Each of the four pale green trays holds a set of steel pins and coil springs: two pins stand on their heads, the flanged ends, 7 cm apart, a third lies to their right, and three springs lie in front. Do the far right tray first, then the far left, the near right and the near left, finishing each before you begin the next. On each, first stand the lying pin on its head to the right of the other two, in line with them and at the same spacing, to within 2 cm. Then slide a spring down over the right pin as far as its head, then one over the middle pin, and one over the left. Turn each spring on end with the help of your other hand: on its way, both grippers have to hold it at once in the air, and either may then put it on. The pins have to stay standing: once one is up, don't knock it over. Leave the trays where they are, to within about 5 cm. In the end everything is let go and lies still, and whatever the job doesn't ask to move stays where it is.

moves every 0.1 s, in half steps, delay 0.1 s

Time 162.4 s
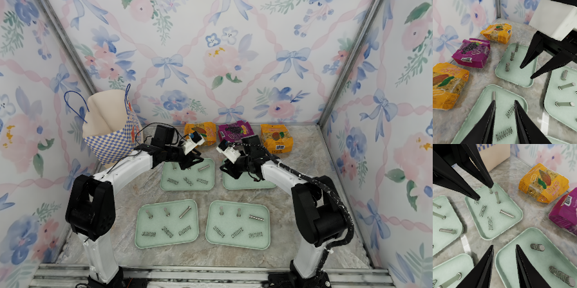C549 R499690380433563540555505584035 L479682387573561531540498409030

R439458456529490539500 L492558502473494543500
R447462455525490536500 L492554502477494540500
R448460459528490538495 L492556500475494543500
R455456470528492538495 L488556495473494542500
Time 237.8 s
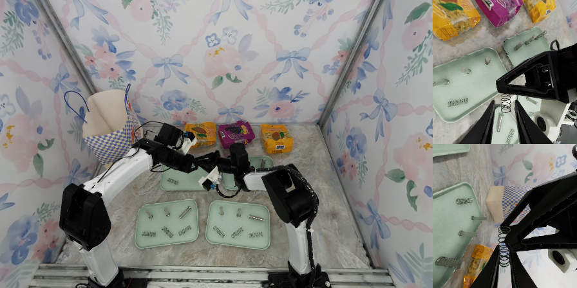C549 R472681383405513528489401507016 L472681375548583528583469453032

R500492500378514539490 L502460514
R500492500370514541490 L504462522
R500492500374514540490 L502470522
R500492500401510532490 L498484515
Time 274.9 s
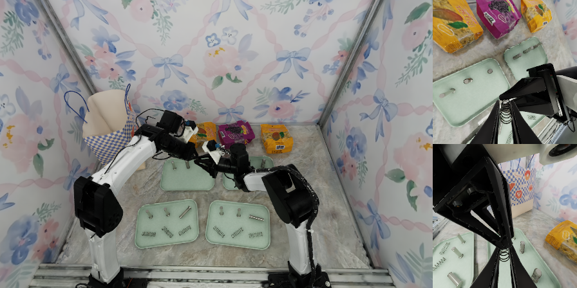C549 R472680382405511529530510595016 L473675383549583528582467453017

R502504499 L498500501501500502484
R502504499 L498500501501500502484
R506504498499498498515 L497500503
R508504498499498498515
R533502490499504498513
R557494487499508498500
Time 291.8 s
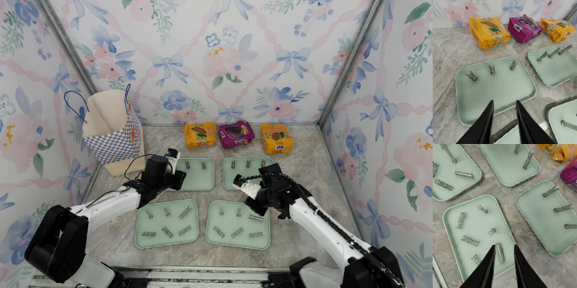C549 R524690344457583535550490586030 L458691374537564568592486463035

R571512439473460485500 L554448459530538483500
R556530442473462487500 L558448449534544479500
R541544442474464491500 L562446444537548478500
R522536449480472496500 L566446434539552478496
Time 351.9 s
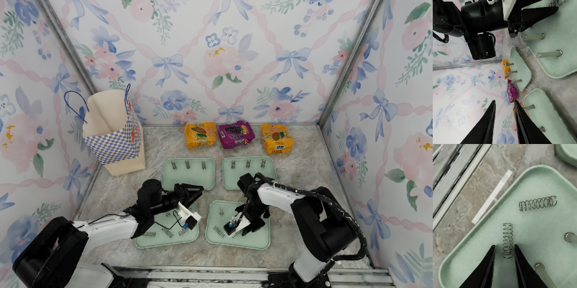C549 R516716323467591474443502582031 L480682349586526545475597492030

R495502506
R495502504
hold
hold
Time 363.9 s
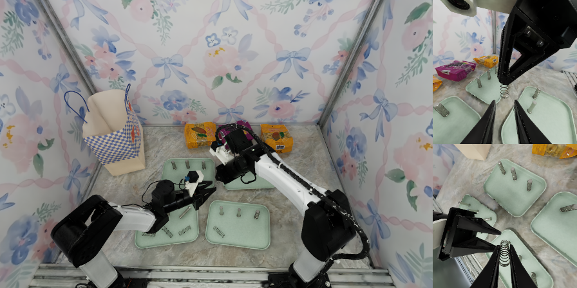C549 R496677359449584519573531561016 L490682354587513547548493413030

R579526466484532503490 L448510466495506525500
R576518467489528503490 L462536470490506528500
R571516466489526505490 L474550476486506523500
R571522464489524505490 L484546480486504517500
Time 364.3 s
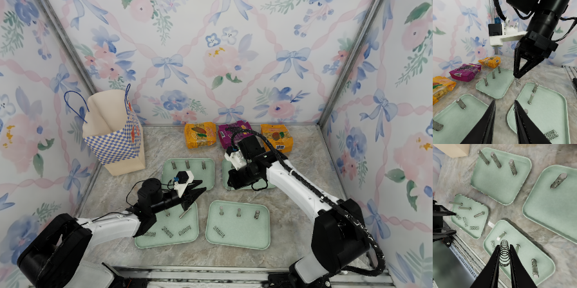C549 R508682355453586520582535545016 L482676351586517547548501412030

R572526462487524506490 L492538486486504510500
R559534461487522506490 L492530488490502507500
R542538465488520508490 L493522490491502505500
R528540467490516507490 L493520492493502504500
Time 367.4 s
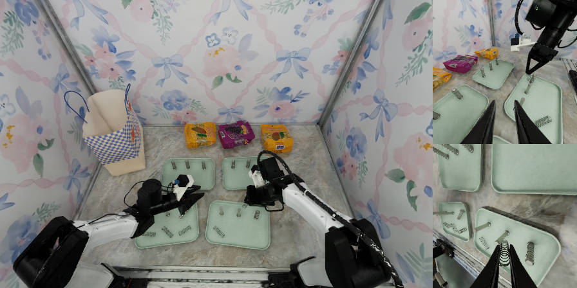C549 R522698345456587520590542512016 L481682348586525544546498411030

R489498497
R489500497
R491500497
R496500499
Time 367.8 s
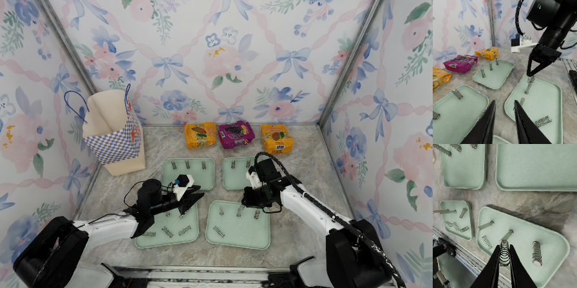C549 R520697343455587520589543512016 L481682349586525544546498411030

hold
R504500505
R504500507
R504500505
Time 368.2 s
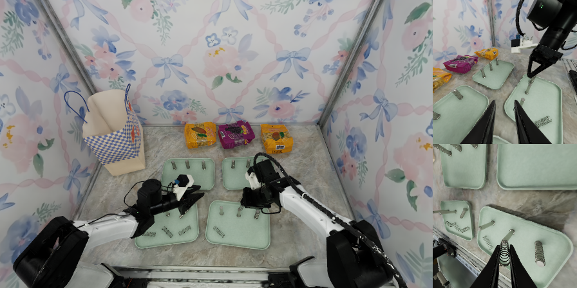C549 R519697343456587520590543512016 L481682349586525544546498411030

hold
hold
hold
hold
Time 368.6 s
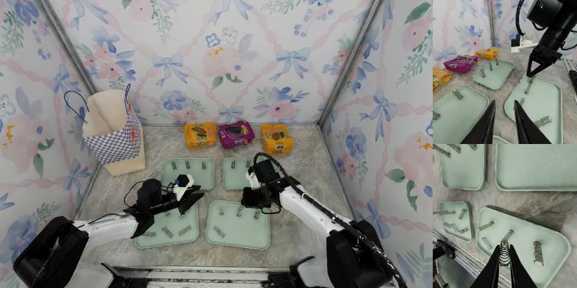C549 R519697344457588521590542511016 L481682349586525544546498411030

hold
R496498499
R493498496
R490498495500496500490
R490498495
R492500494
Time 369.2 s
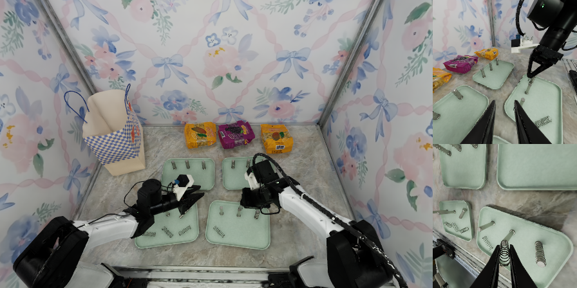C549 R518697343456588521590542512016 L481682349586525544546498411030

R492500494498496501490
R494500495
hold
hold
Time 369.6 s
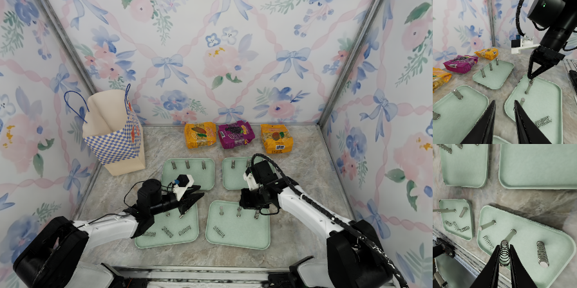C549 R517697342456588520590542513016 L481682349586525544546498411030

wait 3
R496500499507484496490
R493500498515470493490
R491500498522458489490
R492500500526452488490
R494500500528448488490
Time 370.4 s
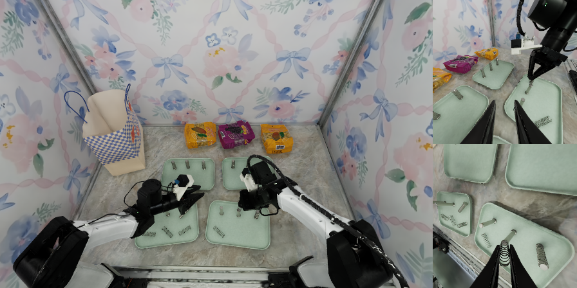C549 R516697342456588520588538527016 L481682349586525544546498411030

R494500502529448487490
R494500502529446487490
R494500502529446487490
R496500501531446486490
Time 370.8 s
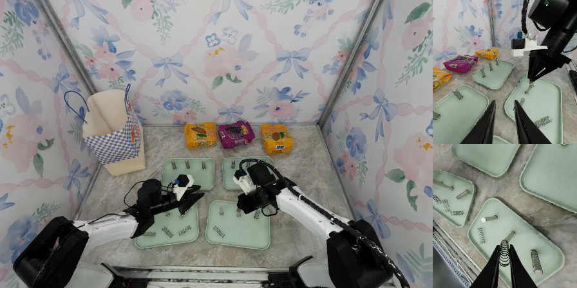C549 R515697341456588519580529552016 L481682349586525544546498411030

R496500501531446486490
R496500499531446486490
R498502499531446486490
R499502498531446486490
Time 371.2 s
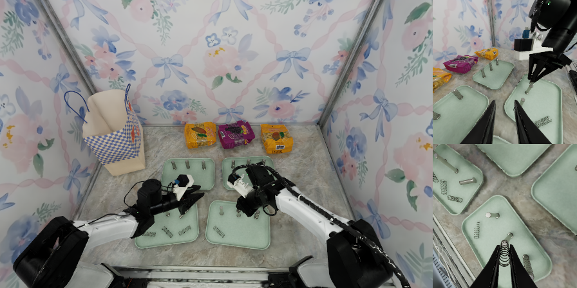C549 R514697340455588518565517574016 L481682349586525544546498411030

R499502496531446486490
R501506498524462489490
R504508499517476493490
R504514501511488495490
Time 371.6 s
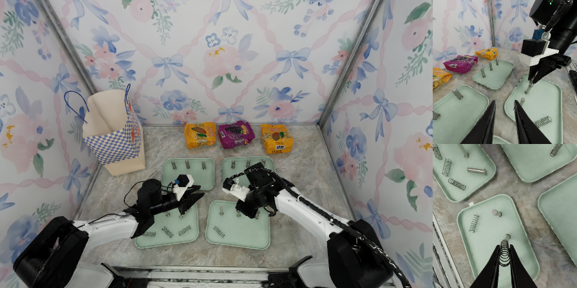C549 R513697340455587518547505588016 L481682349586525544546498411030

R504516501507494496490
R505520503506496498490
R503524503
R503530503
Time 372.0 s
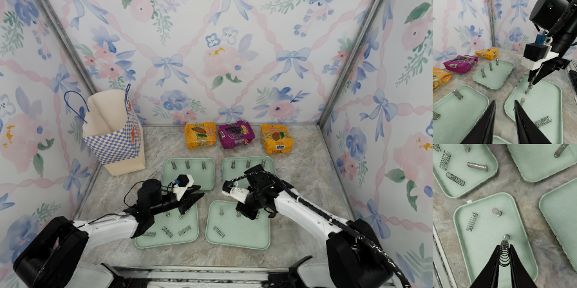C549 R514699340455587519543502590016 L481682349586525544546498411030

R503534503
R502532501
R502532501
R502528501
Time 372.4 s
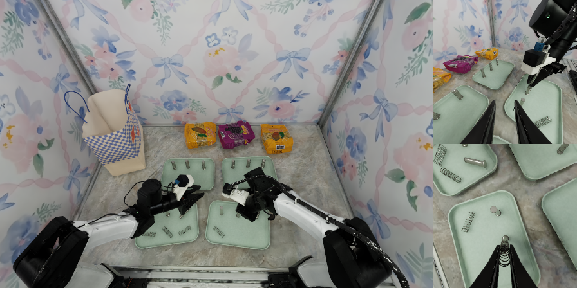C549 R514703340455587520543501590016 L481682349586525544546498411030

R502528501
R502524501
R502524501
R502524501
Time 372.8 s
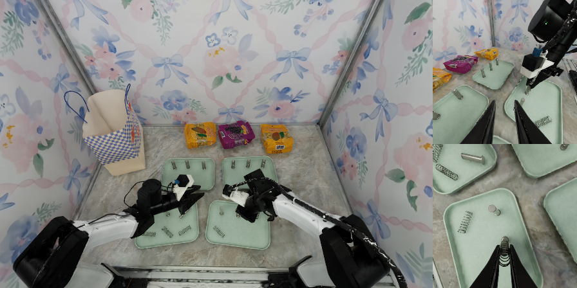C549 R514705340455587520543501590016 L481682349586525544546498411030

R502528501
R502524501
R502518501
R502512501
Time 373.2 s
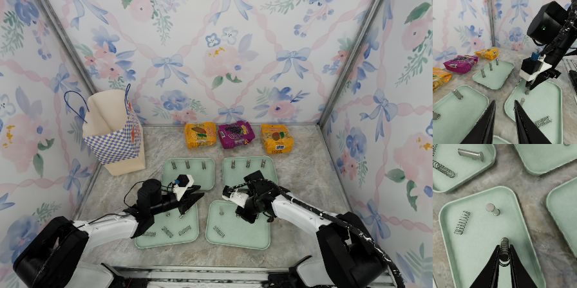C549 R514707340455587520543501590016 L481682349586525544546498411030

R502510499
R504512499
R504510499
R502506499
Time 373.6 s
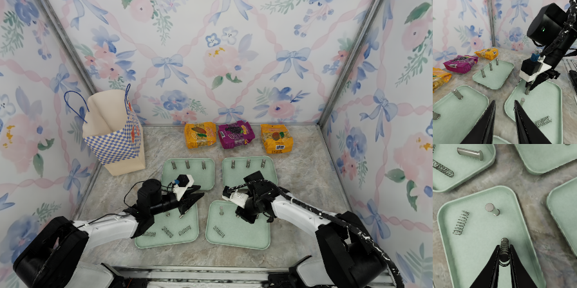C549 R514708340455587520543501590016 L481682349586525544546498411030

hold
hold
hold
R502502499499502498520
R502502499499502498520
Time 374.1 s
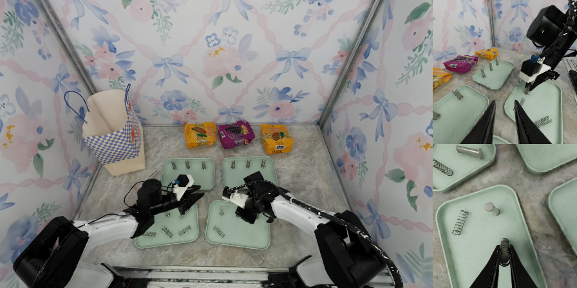C549 R514709340455587520542501591017 L481682349586525544546498411030

R502502499499502498517
hold
hold
hold
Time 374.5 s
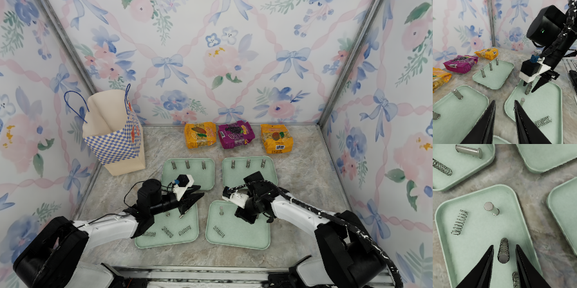C549 R514709340456587520543500590035 L481682349586525544546498411030

hold
hold
hold
hold
R499476498
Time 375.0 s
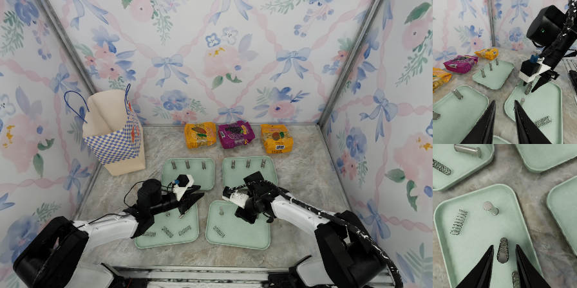C549 R514709340456588521543500590035 L481682349586525544546498411030

R499452498
R488414487498508499500
R473378481502516499500
R459398460502524499500
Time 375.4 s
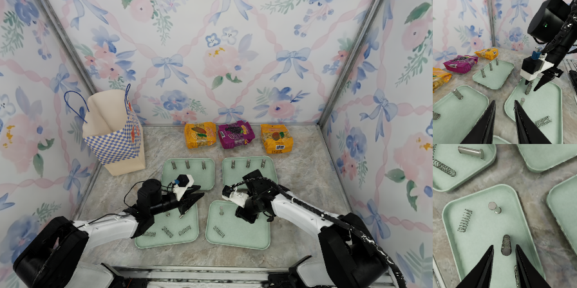C549 R513703339458589519544501590035 L481682349586525544546498411030

R458438444496530495500
R461478432491536492500
R464502444491540490500
R468506462496542495500
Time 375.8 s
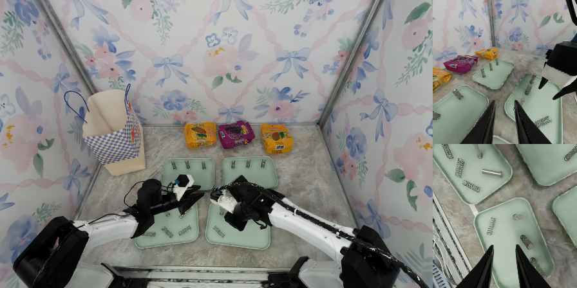C549 R504695328462590521550501587035 L481682349586525544546498411030

R474510476499540498500
R479514487501536498500
R487510498504526499500
R494512508504522501500
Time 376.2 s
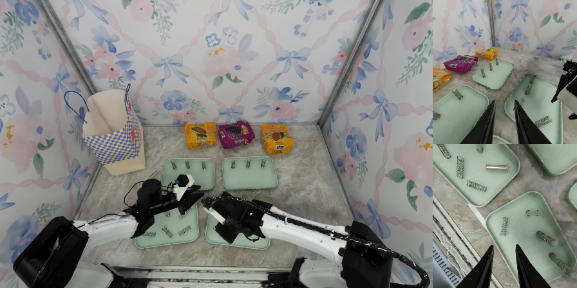C549 R499698320468592523561501579035 L481682349586525544546498411030

R498514513505518503500
R497518511505514503500
R495516510505510503500
R493512511505508503500
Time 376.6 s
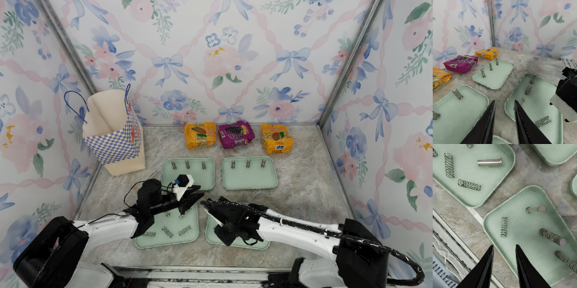C549 R499701320471592525567501574035 L481682349586525544546498411030

R493510511505508503500
R493510511505508503500
R495510510505506503500
R495504510505506503500
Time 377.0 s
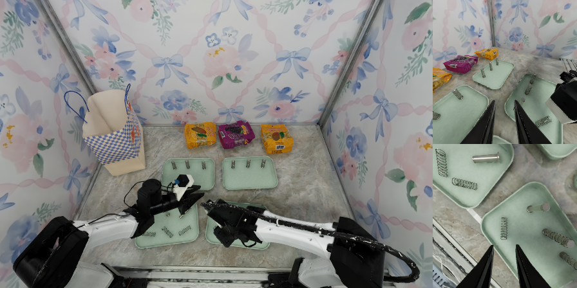C549 R499704320472592526569500572035 L481682349586525544546498411030

R495498510505504503500
R495494510
R495494510
R496494507
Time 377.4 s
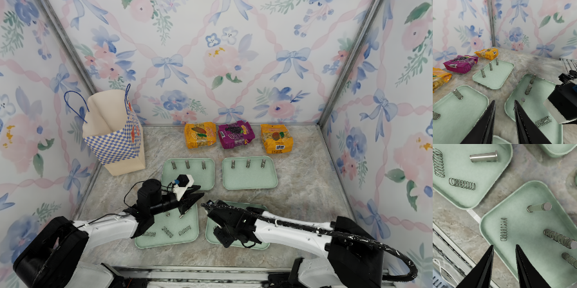C549 R499705320472592527570500571035 L481682349586525544546498411030

R496494507
R496494507
R497496505
R497496503
R499496502
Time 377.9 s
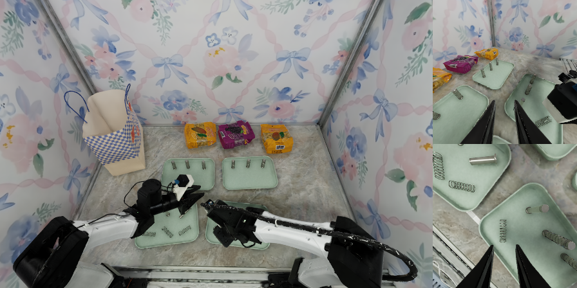C549 R498705321472592528571500571035 L481682349586525544546498411030

hold
hold
R496518499500500500495
R493532498500500500495
R493546496
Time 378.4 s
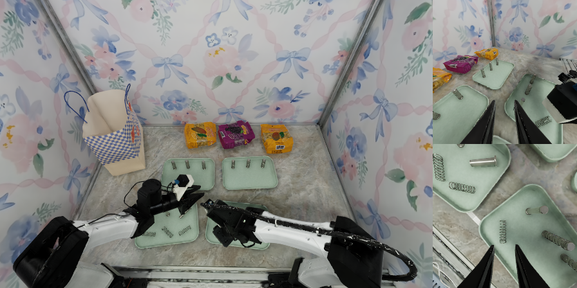C549 R498705321472591529571499571032 L481682349586525544546498411030

R499536496
R498528499
R497522503
R498526501
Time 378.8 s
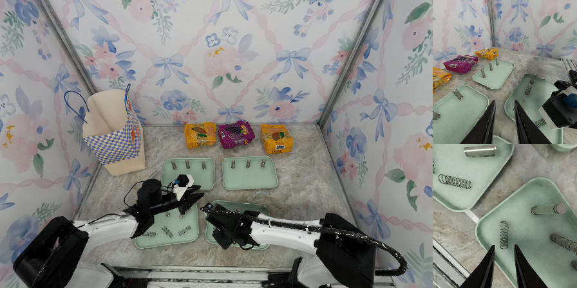C549 R497711321472592529571499571031 L481682349586525544546498411030

R502528499
R502526499
R500524500
R502524499
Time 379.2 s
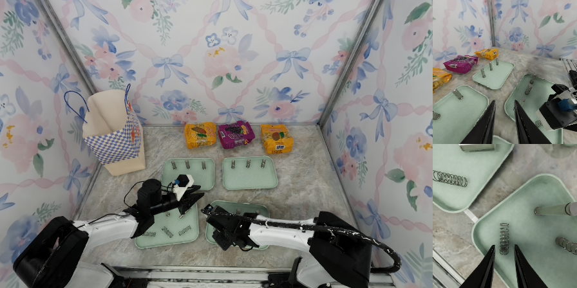C549 R497714321472592529571499571031 L481682349586525544546498411030

R502520499
R502514499
R502508499
R503506497
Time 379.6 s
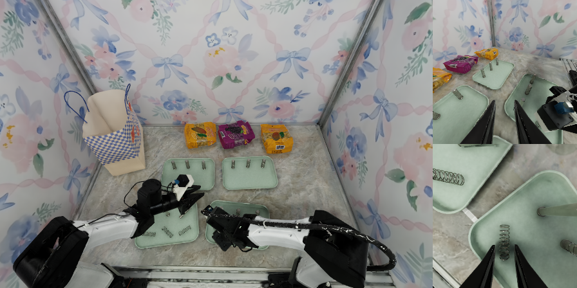C549 R497716321472591529571499571031 L481682349586525544546498411030

R505508496
R505508496
R505508496
R504504499
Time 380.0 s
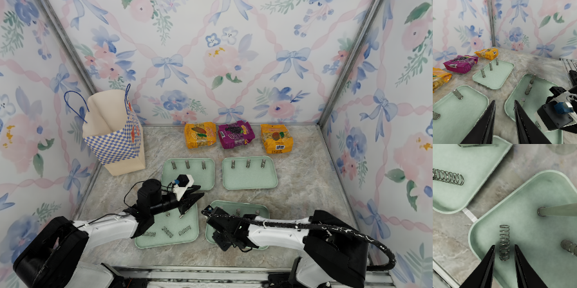C549 R497716321472591529571499571031 L481682349586525544546498411030

hold
hold
hold
R502502499500502500469
R502502499500502500469
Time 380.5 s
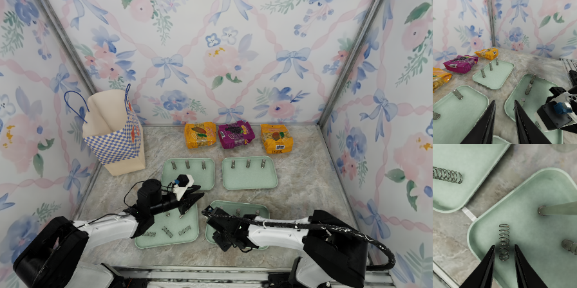C549 R497717321472592529571499571023 L481682349586525544546498411030

R502500499500502500484
R500500500500500500484
R500500500500500500484
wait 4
R500476500 L502500499542510523500
R500452500 L502500499582522542500
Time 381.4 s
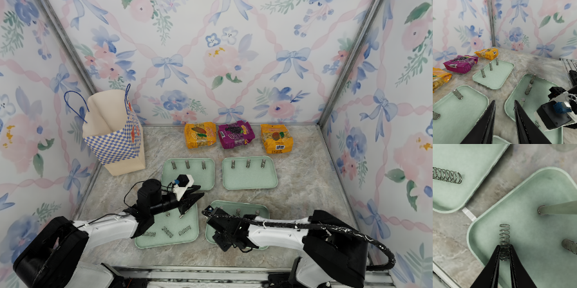C549 R497717321472592529571500570016 L480682349586525544546500411030

R500424500499500502490 L502500499605528556500
R495396504498502509490 L500500500612530558500
R495396504498502509490 L502500499602528555500
R502404514493502511490 L502500499602528553500
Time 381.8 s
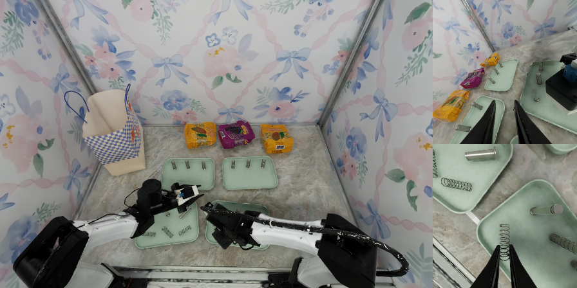C549 R497707321471591530571500570016 L480682349586525545529547417030

R507414523487504512490 L501500498602528555500
R509420529488502514490 L502500499597526552500
R506426542488500516490 L501500498597528552500
R503432551489496520490 L501500498600528554500
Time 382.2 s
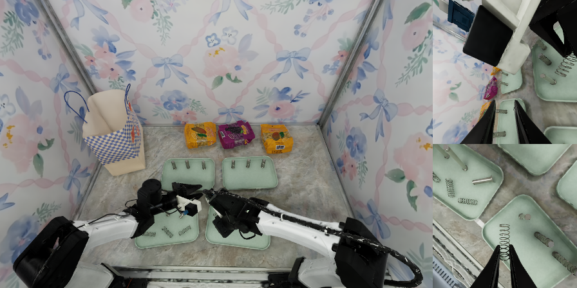C549 R498696327468590529575506566016 L480682349586525545503585447030

R501440558489496520490 L501500498595528551500
R496450564489492520490 L513500500571520533506
R492458565487490521490 L525502505546512513506
R494462562489490520490 L530504508527506500500
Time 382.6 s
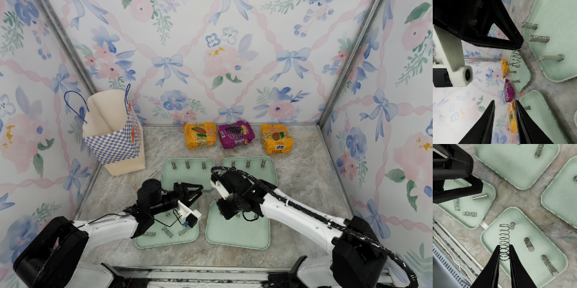C549 R500689338462589526577515562016 L480681350586524546480597486034

R493458561489492524490 L539508513517502493506
R491458553490492528490 L546500515515502487506
R488462537492492523490 L538494516511502488500
R486470515495490518490 L539488520511500486500
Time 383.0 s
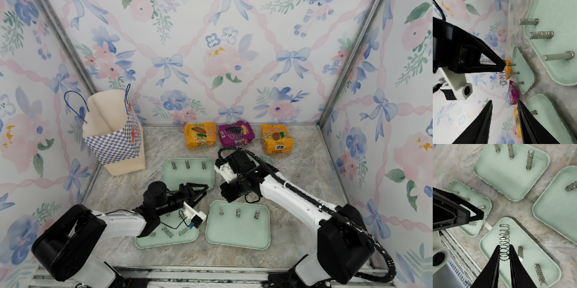C549 R501686349455587522577525559016 L485685351587520546480598495041

R485474500498490513490 L537482520509500487500
R486476496499490511490 L539488518505500488500
R489478499500492508490 L534494515502500491500
R490478501500492508490 L529494512
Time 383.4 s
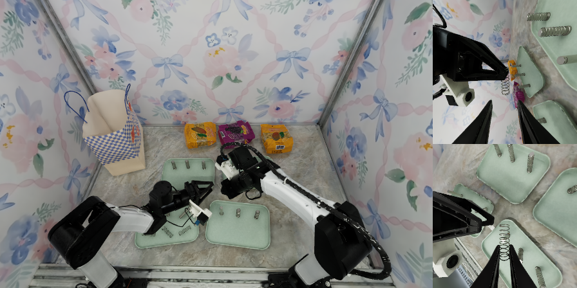C549 R500685350452585520575529559016 L490683354588513546485599500041

R490478503502494508490 L526498511
R490480503502494506490 L524502510
R494488502 L523504508
R498494501 L523504508
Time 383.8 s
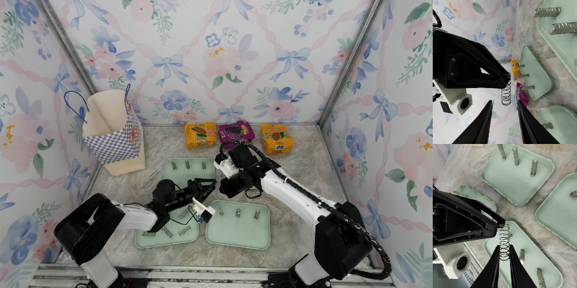C549 R499683350449584519573530562016 L493682356588511547487599502041

L523504508
R502504499 L520510504492500500500
R502502501 L515516502492500502500
L510522499490500503500
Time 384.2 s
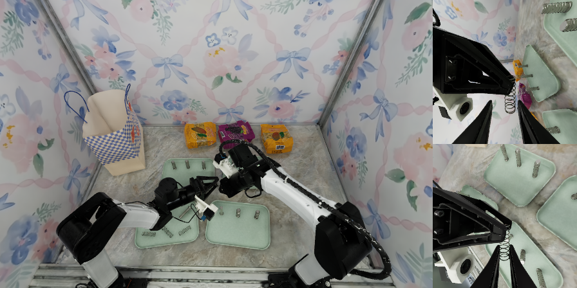C549 R498682350448584518572531563016 L495680357588509547488599503041

L510522499490502503500
L510522499490502503500
L510522499490502503500
L508518498492502502500
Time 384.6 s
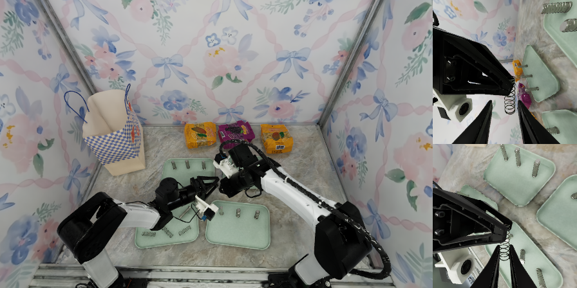C549 R499683350448584518572531562016 L495680357588510547488599502041

L506510498
hold
hold
hold
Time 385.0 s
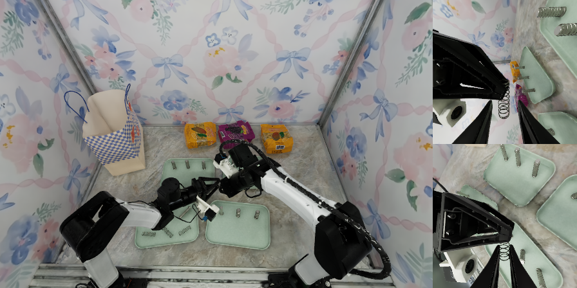C549 R499683350448584518572531562016 L496682357588512546487599499041

hold
L500500500500500500460
L500500500500500500460
L498502501500498500482
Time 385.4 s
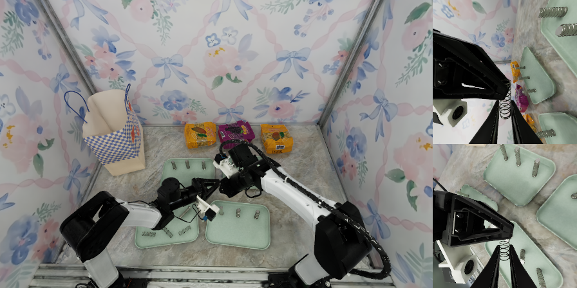C549 R499683350448584518572531562016 L496682357588511546487599500018

L498504499498500501484
L498502501500500500484
L498504499501500502484
R500500500501500502517 L498502501
R500500500501500502517 L498504499
R500500500501500502515 L498502501
